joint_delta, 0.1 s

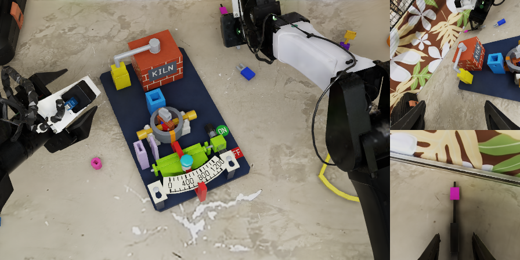R joints 18 147 121 -16 4 3, 630 -104 31, 70 17 -69, 23 -97 0, 42. L joints -10 70 32 17 16 47, 362 192 169, 82 -44 -36, -56 -56 -61, 72. Camera 11 17 709, 46 -3 -89, -3 -100 2

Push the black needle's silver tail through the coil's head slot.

R498531535475497500501 L500500500500500501499
